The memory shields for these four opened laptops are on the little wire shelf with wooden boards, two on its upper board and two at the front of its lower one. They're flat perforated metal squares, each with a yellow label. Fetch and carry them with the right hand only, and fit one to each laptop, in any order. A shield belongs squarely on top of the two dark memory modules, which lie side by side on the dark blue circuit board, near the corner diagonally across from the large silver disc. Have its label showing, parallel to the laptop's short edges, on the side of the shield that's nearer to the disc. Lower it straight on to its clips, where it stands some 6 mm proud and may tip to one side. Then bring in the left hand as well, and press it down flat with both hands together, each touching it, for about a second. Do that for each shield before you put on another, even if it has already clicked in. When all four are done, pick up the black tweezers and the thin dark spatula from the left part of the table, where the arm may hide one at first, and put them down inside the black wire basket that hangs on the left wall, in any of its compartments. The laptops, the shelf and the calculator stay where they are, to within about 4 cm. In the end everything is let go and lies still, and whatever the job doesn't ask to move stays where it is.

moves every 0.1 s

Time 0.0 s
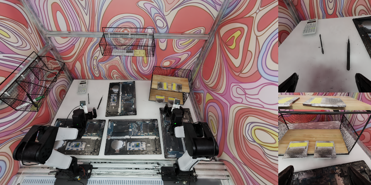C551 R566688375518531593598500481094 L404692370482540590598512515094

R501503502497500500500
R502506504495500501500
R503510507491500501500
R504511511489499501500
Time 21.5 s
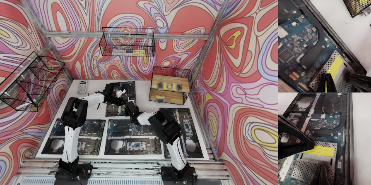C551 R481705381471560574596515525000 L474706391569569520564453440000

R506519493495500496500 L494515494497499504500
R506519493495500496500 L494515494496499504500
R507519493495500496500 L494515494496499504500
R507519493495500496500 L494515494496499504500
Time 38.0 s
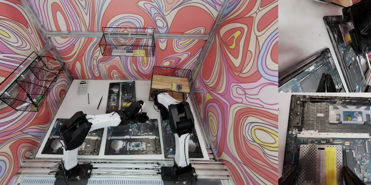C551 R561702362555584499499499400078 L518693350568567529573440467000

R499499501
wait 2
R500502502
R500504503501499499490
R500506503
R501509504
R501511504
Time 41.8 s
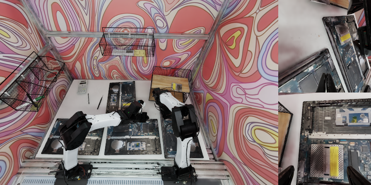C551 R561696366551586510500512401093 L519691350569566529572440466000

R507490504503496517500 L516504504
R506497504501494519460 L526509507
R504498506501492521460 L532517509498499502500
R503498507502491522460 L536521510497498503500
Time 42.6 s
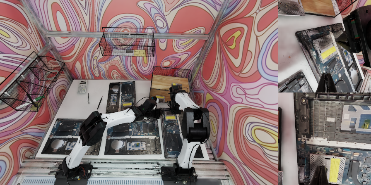C551 R569699366519598510504510401000 L541688356572563529569438462000

R496492507504492516500 L534524510495497504500
R495492507505494511500 L530528508495497505500
R494493508505495508500 L525531507495497506500
R494498508505497505500 L515537505494497506500
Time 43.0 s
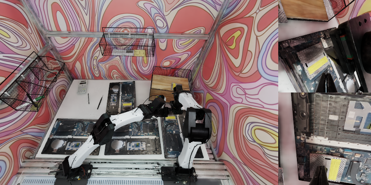C551 R569699366507599511507511401000 L555688359573562530568438462000

R496503507505498504500 L509541504495497506500
R498509506505499503500 L501546502495497506500
R499514505504499502500 L499546501495497505500
R499510506504500502500 L498537500496498504500
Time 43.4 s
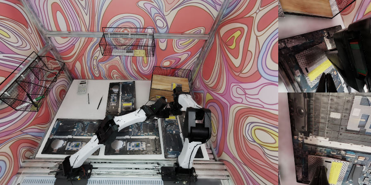C551 R568702366505599512508512401000 L557695360571565529571439464000

R499508507504500502500 L498533500497498503500
R499509507503500502500 L498532501498498502500
R499511505503500502500 L498534501498498502500
R499511504 L498537500497498502500
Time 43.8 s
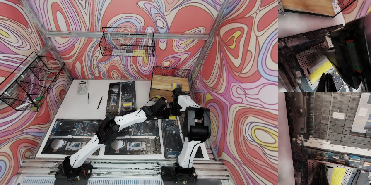C551 R568705367505599513508513401000 L557697360571565529571439464000

R499508503 L498535500497498503500
R499506504503500502500 L497535500497498503500
R499508502 L497536499497498503500
R499510501 L497535499498498502500
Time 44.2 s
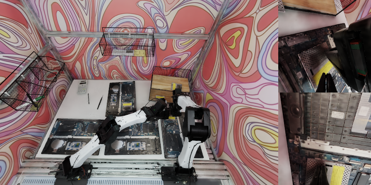C551 R568706367505599513508513401000 L557699360570565529571439464000

R499511499 L496535499498498502500
R499511500 L496533499497498502500
R499511500 L497528500498498502500
R499511500 L498524501498498502500
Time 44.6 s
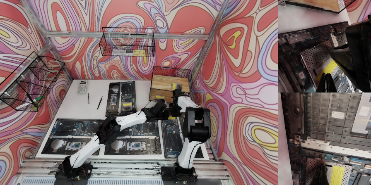C551 R568706367505599515508514401000 L557702360570565529571439464000

R499511499 L498525500498498502500
R499511500 L497525500498498502500
R499511500 L497525500498498502500
R499511500 L497524499497499502500
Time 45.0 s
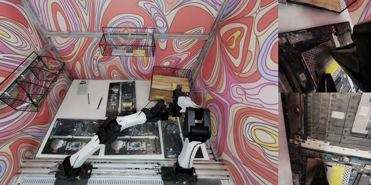C551 R568706367505599515508514401000 L557703360570565530571439465000

R499511500 L497519499498499502500
R499511499 L497514499498500502500
R499509499 L498508499
R499509499 L497508498
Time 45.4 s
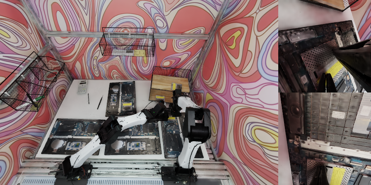C551 R568707367505599515508515401000 L557706360570565530571439466000

R499509499 L497508498
R499509499 L497508499
R499509499 L497507498
R499509499 L497507498
R499509499 L497507498
R499509499 L497507498
R499509499 L497507498
R499509499 L497507499
R499501500 L497498499
R499493500 L498489498
R499482501 L498479498
R499471503 L499468499
R500464504 L500460500
R500460505 L502451501
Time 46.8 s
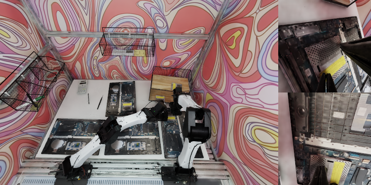C551 R568703367505599514508514401000 L555705358565571527575443468000

R500467503 L506452504503500496500
R499475500 L508455506505500494500
R499480499 L509459506505500493500
R500481501 L509463506505500493500
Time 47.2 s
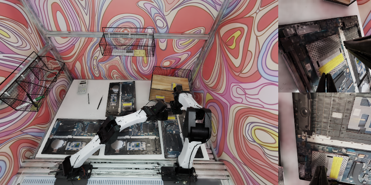C551 R568700367505599512508512401000 L554703358563573525577444469000

R500481503504500501500 L510461507506500492500
R500481504504500501500 L512459508506500491500
R500482505504500501500 L511462508506500491500
R500486505504499500500 L509468506505500492500
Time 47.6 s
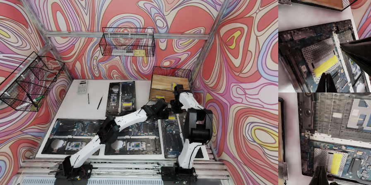C551 R568696368504599515508514401000 L555699359566571527575442468000

R501489501503495499500 L500475504504501495500
R502492497502492498500 L492476502503502497500
R503490495503487496500 L481474500502505498500
R503488494504483495500 L473470500502508498500
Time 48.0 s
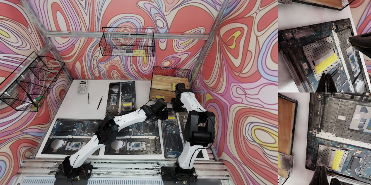C551 R568691368504598520517519403000 L553698358566571525575443467000

R502487494504480494500 L467466503503510498500
R502487496504479492500 L465467505504512497500
R499486499504477491500 L464473502503514498500
R497485501503476490500 L465480498503516499500
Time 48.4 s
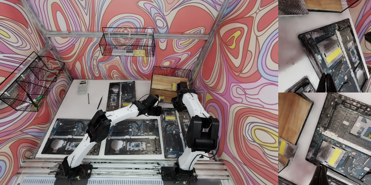C551 R568684367505596527537523410000 L541692361568571520572443461000

R495483505504475489500 L465487495502517500500
R492479510504475488500 L464491494502518501500
R491474517506475487500 L461493493502520501500
R491470522507475487500 L457494492501521502500
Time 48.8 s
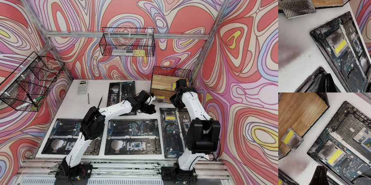C551 R566677370507594532559522423000 L530692363569571511566444450000

R493473523507477487540 L456495490501521502500
R494476524506478487540 L458496489500521502500
R495480528505479487540 L459497486500522503500
R497484532504478486540 L460498485500522503500
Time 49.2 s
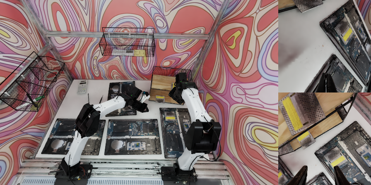C551 R564665377509590543577522440056 L517693365568573501559446440000

R500490536503478485540 L460496485500521503500
R503494537502478485528 L461493485500521502500
R507496538502479485512 L467489486500518501500
R510496538502480485500 L474486487500516500500
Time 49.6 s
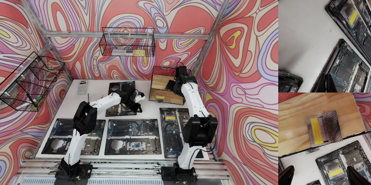C551 R564659386510587549589514456092 L506695365564576491552448432000

R509501529501486489500 L484486487499512499500
R511506526501488490500 L492487487499509498500
R511511524500490491500 L496490487498506498500
R510511524501491493500 L498491489498504498500
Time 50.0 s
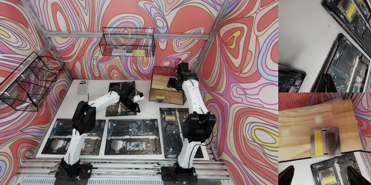C551 R568657392511585552595506469092 L503694364563576487547449427000

R508513524501493494500 L498490491498503498500
R506514522501494496500 L498490491498503498500
R504513523502495497500 L498491493498502498500
R504513523503496498500 L499491495
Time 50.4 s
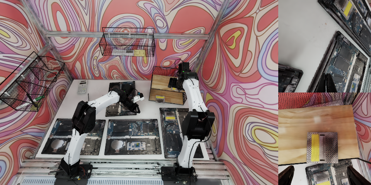C551 R570658395513585551597501475092 L502693362563576484544448427000

R502514521503497498500 L499493498
R501514520503498499500 L499496500
R500517519503499500500
R500518518 L499503500
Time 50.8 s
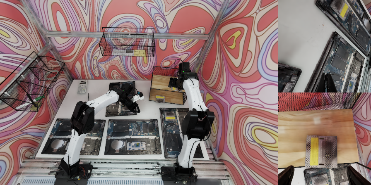C551 R571658398513583553597500477092 L502690362565575484543447427000

R500518516 L500503500
R500520514 L500503500
R500520513 L500503500
R500520512 L500503500
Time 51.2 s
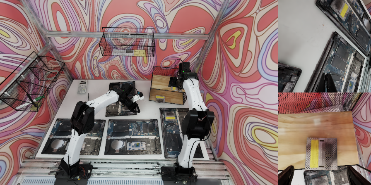C551 R572658398513583554597500477092 L502690362565575484543447427000

R500519512 L500503500
R500517509 L500503500
R499510506 L500503500
R500502503 L500503500
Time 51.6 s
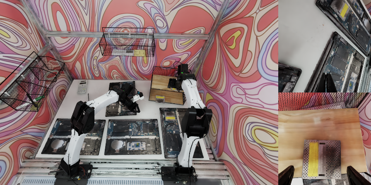C551 R572664401513584553597500477092 L502690362565575484543447427000

R500497502 L500503500
R500497500 L500503500
L500503500
L500503500
L500502500
L500502501
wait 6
R500501499
R501503500
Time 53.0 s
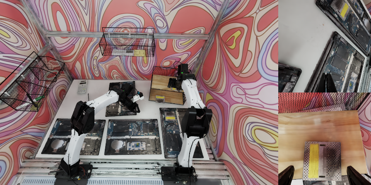C551 R572664402513583554597500477092 L502690362565575484543447427000

R501506501
R502507503
R501505504
R501504506
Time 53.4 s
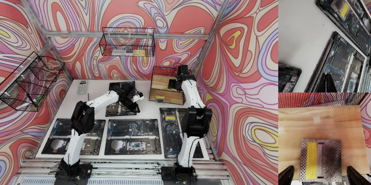C551 R572666401513584552597500477092 L502690362565575484543447427000

R501505508
R500505507
R500505507
R500506507
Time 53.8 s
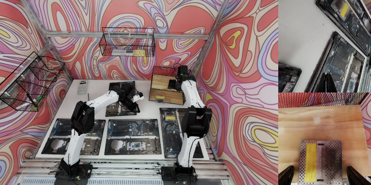C551 R572667401513584553597500477092 L502691362565575484543447427000

R500505507
R500504506
R500504506
R500504505
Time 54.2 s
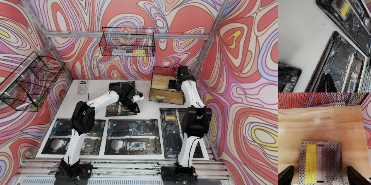C551 R572668402513584553597500477092 L502691362564575484543447427000

R500504505
R500504505
R500504504
R500504503
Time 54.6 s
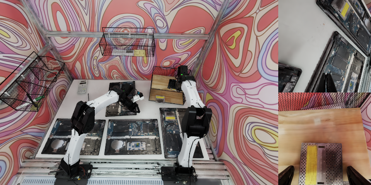C551 R572667402513583555597500477092 L502691362564575484543447427000

R500505502
R500505501
R500503500
hold
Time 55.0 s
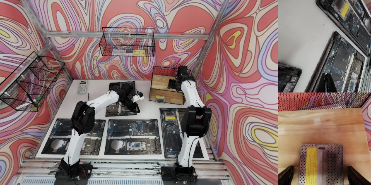C551 R572668403513583555597500477092 L502691362564575484543447427000

hold
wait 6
R500501500499501499475
R500501500499501499475
R499501499499501500486
